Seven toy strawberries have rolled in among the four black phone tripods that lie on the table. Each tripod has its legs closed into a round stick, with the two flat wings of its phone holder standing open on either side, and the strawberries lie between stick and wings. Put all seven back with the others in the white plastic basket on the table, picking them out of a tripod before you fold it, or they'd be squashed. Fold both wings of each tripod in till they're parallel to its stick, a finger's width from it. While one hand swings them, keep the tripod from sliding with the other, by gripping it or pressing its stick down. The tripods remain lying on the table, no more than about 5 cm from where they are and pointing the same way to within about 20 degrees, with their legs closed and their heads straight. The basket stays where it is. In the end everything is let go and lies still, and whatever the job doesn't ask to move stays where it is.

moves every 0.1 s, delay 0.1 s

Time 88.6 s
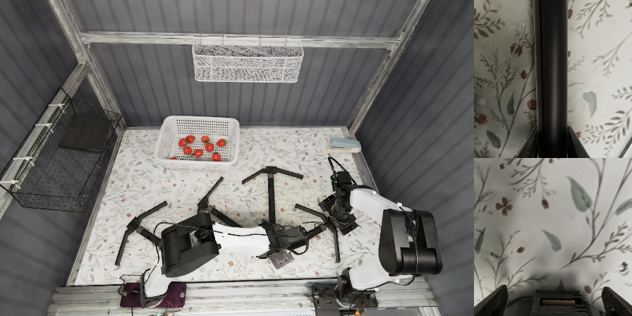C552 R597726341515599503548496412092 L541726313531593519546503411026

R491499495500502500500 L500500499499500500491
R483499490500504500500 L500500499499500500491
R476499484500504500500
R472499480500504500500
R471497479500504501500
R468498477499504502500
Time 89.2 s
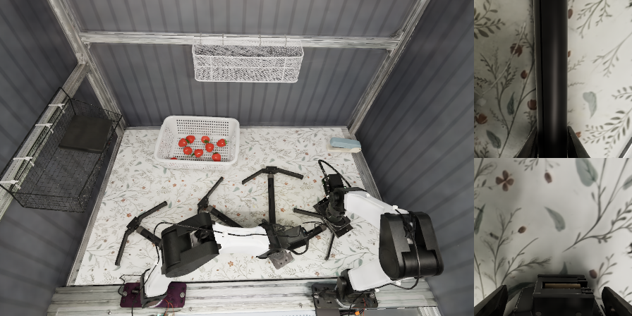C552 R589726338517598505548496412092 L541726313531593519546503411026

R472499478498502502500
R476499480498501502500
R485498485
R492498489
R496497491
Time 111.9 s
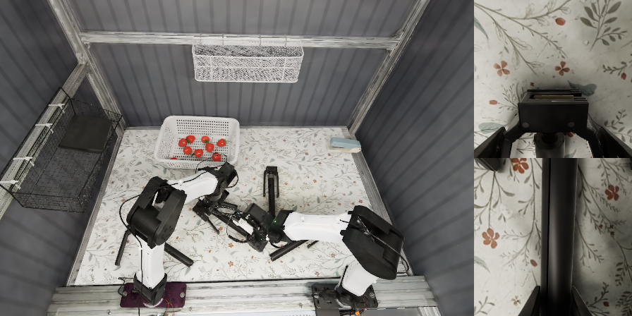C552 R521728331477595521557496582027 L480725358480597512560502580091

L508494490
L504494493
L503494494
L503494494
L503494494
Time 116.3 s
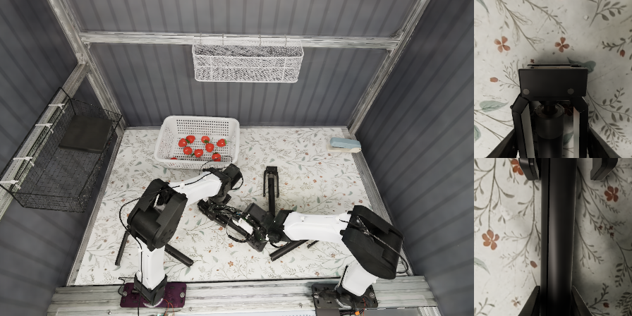C552 R521728331477595521557496582027 L483723357481598511559502581064

L500502498
hold
hold
R501499500500500500524 L500501499500500499528
R501499500500500500524 L500501499500500499528
R506487496499501500516 L497487494498500502515
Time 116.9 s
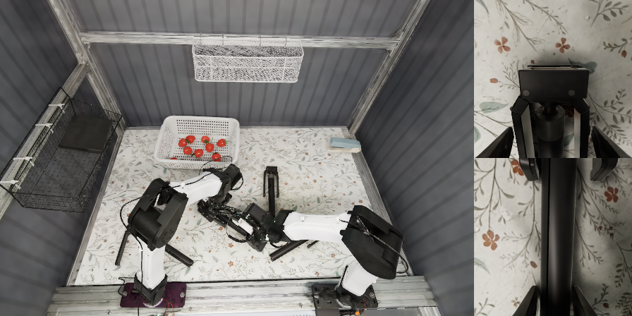C552 R520728331476595521557496582049 L483723357481598511559502581091

R512475491497502499500 L495474489497500505500
R495457487499502505500 L482459490499501506500
R476443486502503511500 L471447493502501506500
R448451481503503516500 L451452493505501507500
R433466475503503518500 L436462495506502508500
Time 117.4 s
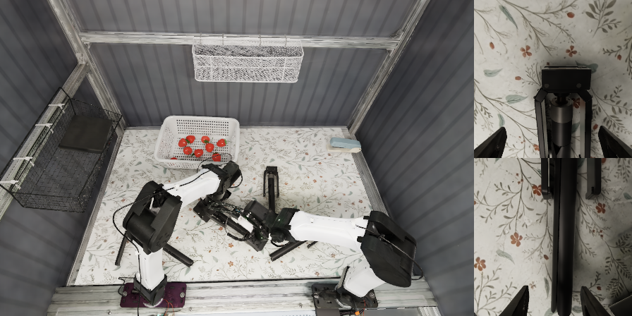C552 R516717329470593523557498582049 L479715355477597510559505580091

R428484473502503516500 L422479492505501510500
R426495476501504515500 L418491488502502512500
R427499479502504514500 L421495489502504511500
R427496480502504515500 L424495494504505510500
R434494482502504514500 L424495496506505510500
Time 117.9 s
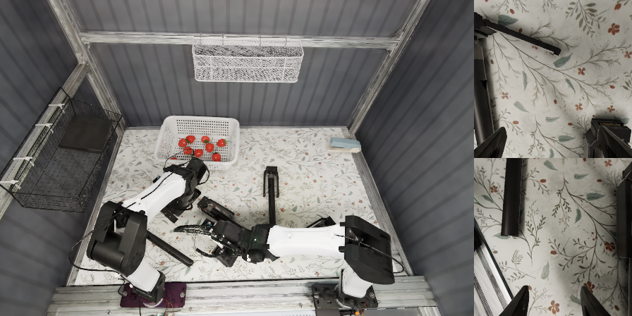C552 R484714315452585523552506585049 L445709351466593512555509583091

R442494484502504513500 L424495497506505510500
R457496489502504509500 L427496497506505510500
R467498492501503507500 L429496498506505510500
R480497497501503504500 L438496498506504509500
R489497501501504503500 L445495499505503508500
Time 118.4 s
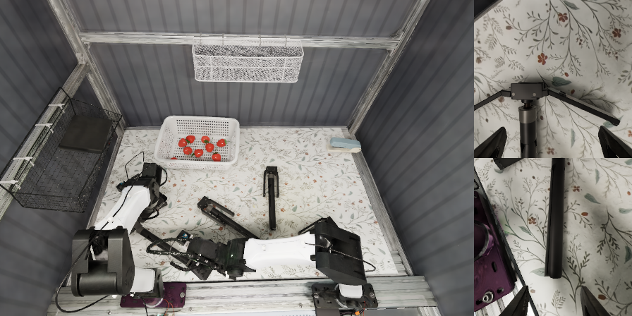C552 R467715309444580523550510586049 L415710346457589513551512585091

R495496503501504502500 L459495499505502507500
R496497502500503502500 L468496498504500505500
R496497502500503502500 L481496500504501504500
R496497501500503502500 L489495502504501503500
R496497501500503502500 L496495504504502502500
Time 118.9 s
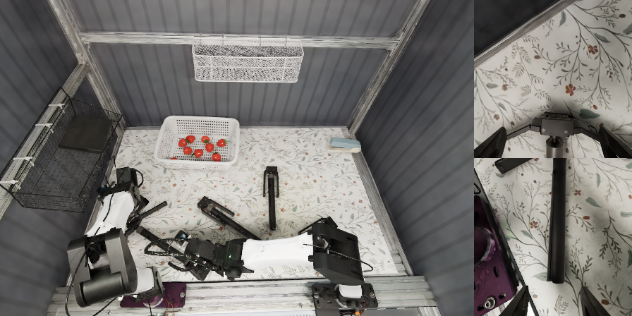C552 R466714309444579524551510586049 L404710344454588513549513586091

R497499501 L497495503504501502500
L497495503504501502500
L497496502504501502500
L497496502503500502500
L498497502
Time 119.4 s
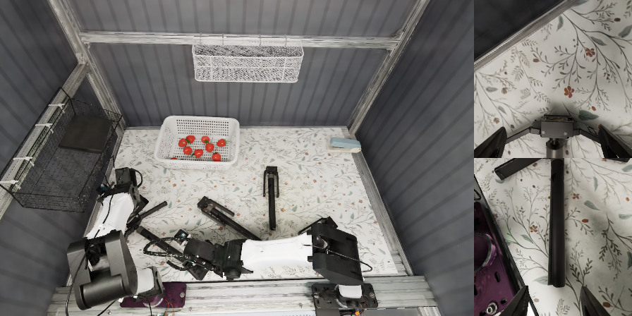C552 R466714310443578526553510584049 L404709345453587516550511586091

L499499501
hold
hold
hold
hold
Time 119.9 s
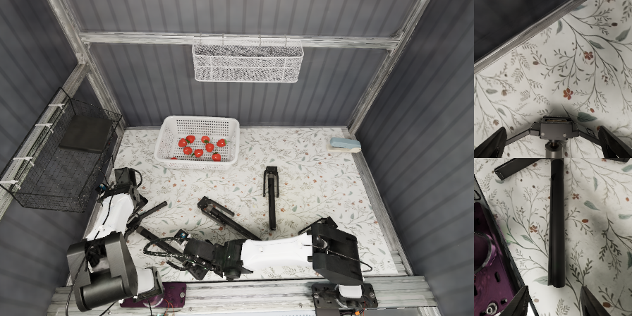C552 R466714310443578526553510584049 L403709345452586517550511586091

hold
R494509501500499501500 L496510506503500500500
R487517503500499502500 L492519512505501501500
R485526504 L490528511504501501500
R486527505 L491532510
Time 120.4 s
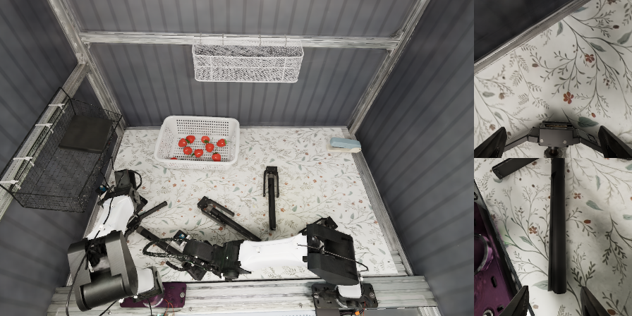C552 R463720310444578526553510584049 L401713346451585518549510586091

R489521505500499501500 L493529508501501499500
R489514504 L495524507
R491509503 L497519505500501498500
R494507502500499501500 L499516502499501498500
R497504502 L501512501
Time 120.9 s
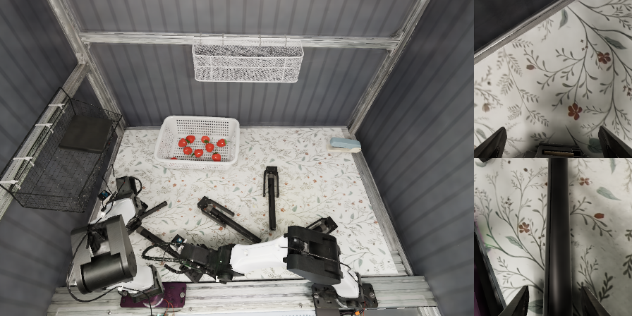C552 R461728310444579526553510584049 L399722346450585517549511587091

R498502502 L502509501
R498500502 L502507501
R498499502 L502506501
R499499502 L502506500499501497500
R499500501 L502506500498501497500
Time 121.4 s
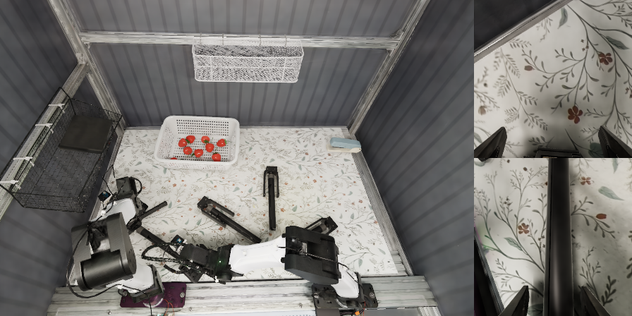C552 R460728311444579526553510584049 L399723346450585518549511587091

L502505500499501498500
L502503501
L501501502
L501500501
hold
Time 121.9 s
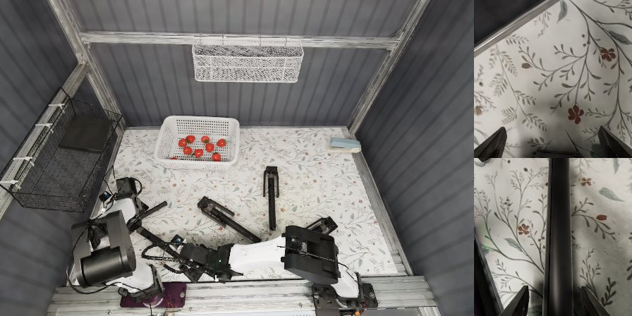C552 R460728311444579525552510585049 L399724346452586517550511586091

R500500500500499500468
R500500500500499500468
R500500500500500500482
R500500500500500500491
R500500500500500500491 L514502490497500493500
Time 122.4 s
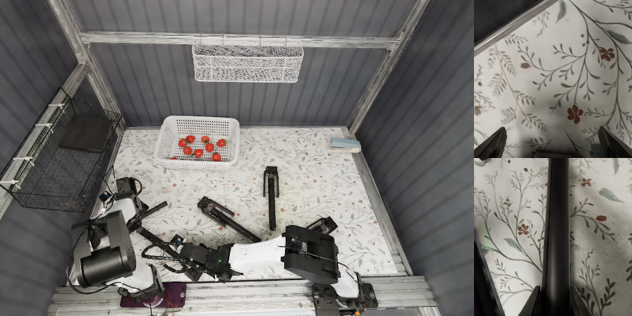C552 R460728311443579525552510585027 L400724346452586517550511586091

R500500499500500500491 L528505480494499485500
L538504475493499481500
L541500474494499480500
L543499473493500481500
L545500471493500480500
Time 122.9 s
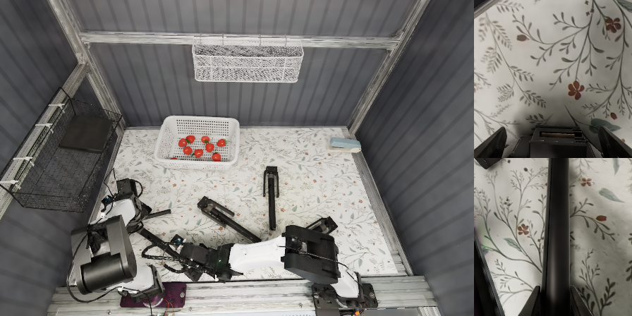C552 R460728311444579525552510585027 L406724342463592515551506586091

L540501474493500483500
L533502476494500485500
L524502481495500489500
L517502485495500492500
L512501488496500495500
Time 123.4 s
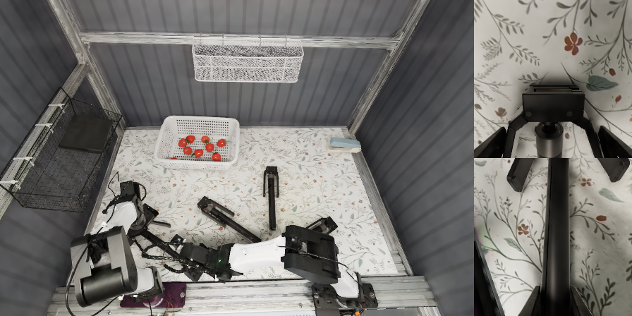C552 R460728311444579525552510585027 L416723338477597512552501585091

L510500490497500497500
L508500491497500497500
L507500491497499498500
L505500493498499498500
L504500495
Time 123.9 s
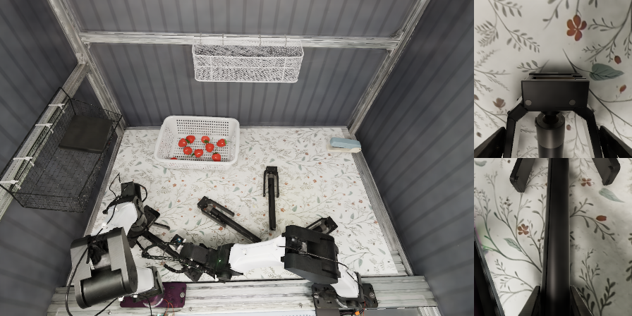C552 R460728311444579525552510585027 L418723336480598510552501585091

L502500497
hold
hold
hold
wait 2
L499499501500500500472
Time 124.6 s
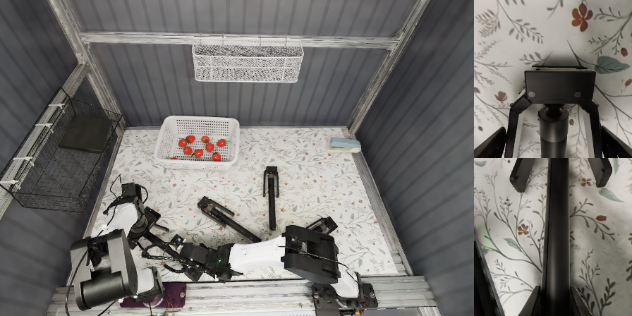C552 R460728311444579525552510585027 L419723335481598509552502585091

L499499501500500501472
L498499502500500501485
L497499504
L497499504
L497499504
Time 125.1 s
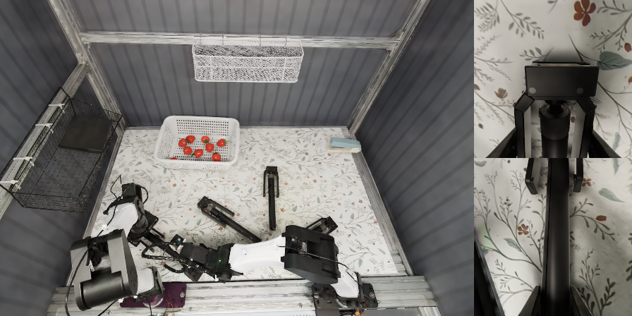C552 R460728311444579525552510585027 L420724334482598508552502585064

L497499503
L497499503
L497499503
L497499502
L498499502
L498498502
L498498502
L499499502
hold
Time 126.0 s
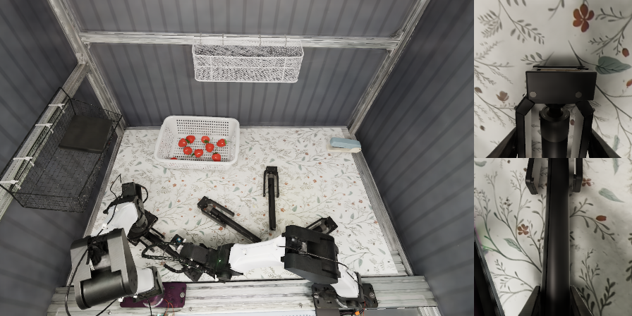C552 R460728311444579525552510585027 L419723335481598508552503585064

hold
hold
R500500500500500500540 L501500500501500499528
R500500500500500500540 L501500500501500499528
R512493497500500499540 L505486491497500498515
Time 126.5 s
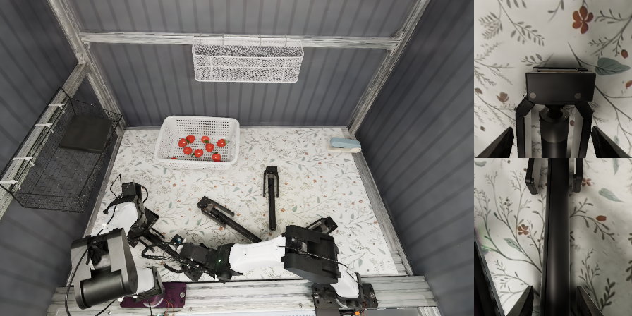C552 R460728311444579525552510585065 L419723335481598508552503585091

R523486494499501498527 L510471481493500497500
R541472488499501498520 L510453483494500498500
R554460484500501497507 L509444486496500498500
R559450482 L507452491498500499500
R558448482 L505462495500500499500
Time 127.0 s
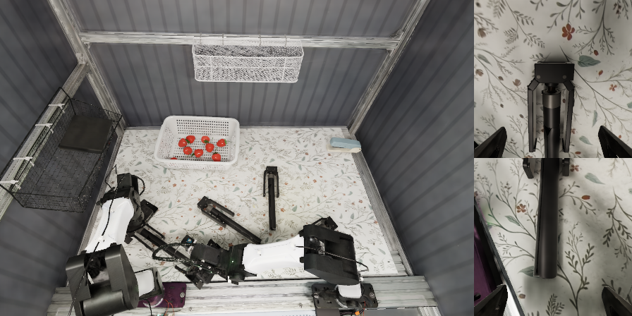C552 R474719307445580525552509585092 L419706336480597511552501585091

R556461486500500500500 L506480492
R555475491 L505491492
R546488495499501498500 L505498491497499498500
R537492497 L504499493
R524496499 L504499495
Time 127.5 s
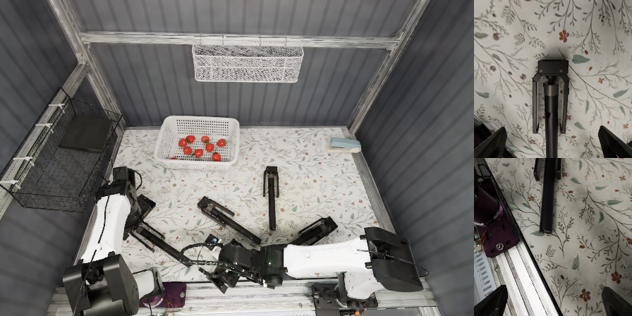C552 R489707303442578525551510586092 L420701335480598510553502585091

R515497499 L503498497
R510500499 L503498498
R510500499 L502498499
R509500499 L502499499
R509500499
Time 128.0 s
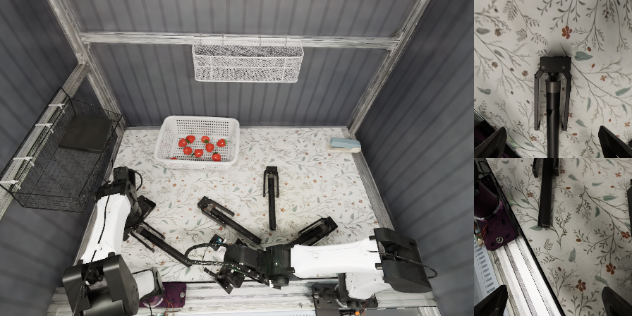C552 R492706303443578525551510586092 L420701334481598509552503585091

R507499499
R504499500
hold
hold
hold
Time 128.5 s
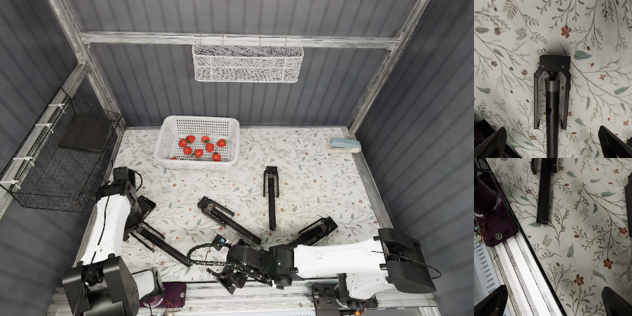C552 R494706303444579524551510585092 L420701334481598509552502586091

hold
hold
hold
hold
hold
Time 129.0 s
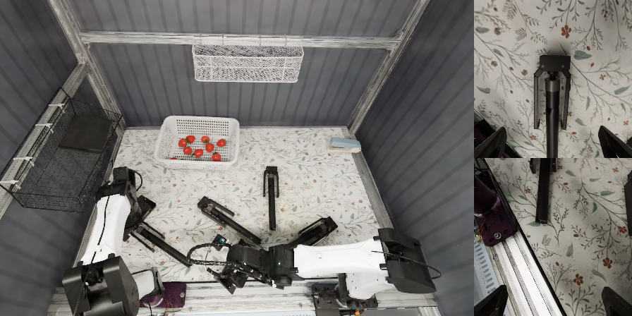C552 R494706303444579525551510585092 L420701334481598509552502586091

hold
hold
hold
hold
hold
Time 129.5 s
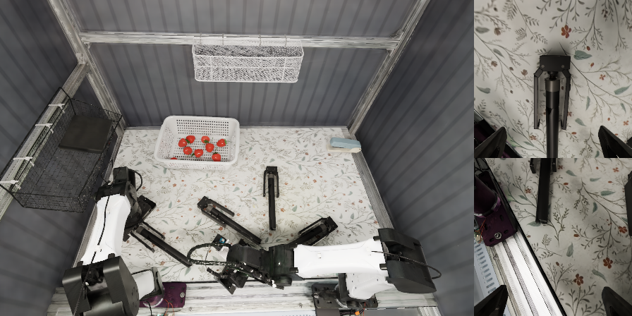C552 R494706303444579524551510585092 L420701334481598509552502586091

hold
hold
hold
hold
hold
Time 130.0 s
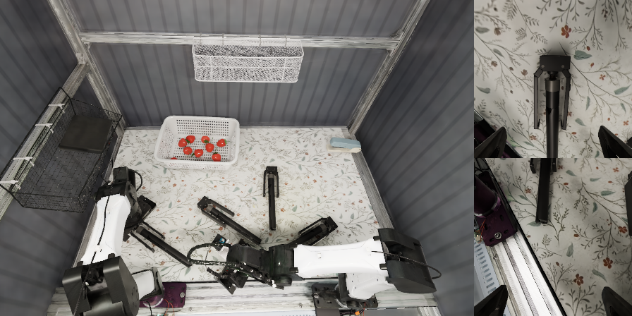C552 R494706303444579524551510585092 L420701334481598509552502586091

done
